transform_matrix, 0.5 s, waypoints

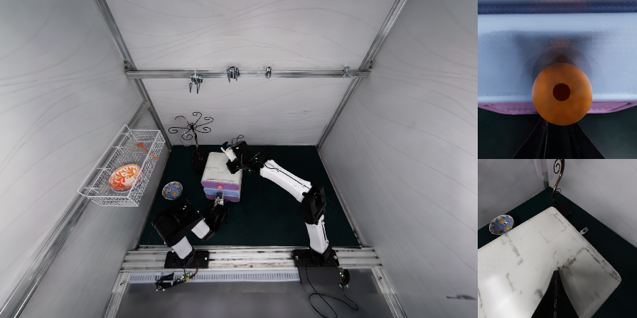R 406 109 240, 52 52 -68, 71 -70 0, 0. L 283 157 39, 89 -11 -45, -14 -99 -2, 25. Camera -111 63 903, 64 -1 -77, -1 -100 0
right matrix: 0.474 0.712 0.517 0.406 0.482 -0.702 0.525 0.109 0.737 0.000 -0.676 0.240; gripper: 0.000
left matrix: 0.441 -0.140 0.886 0.283 -0.084 -0.990 -0.114 0.157 0.893 -0.024 -0.449 0.039; gripper: 0.025

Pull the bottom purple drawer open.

right matrix: 0.487 0.712 0.505 0.405 0.499 -0.702 0.508 0.107 0.716 0.005 -0.698 0.231
left matrix: 0.590 -0.122 0.798 0.253 -0.095 -0.992 -0.082 0.165 0.802 -0.027 -0.597 0.035; gripper: 0.016
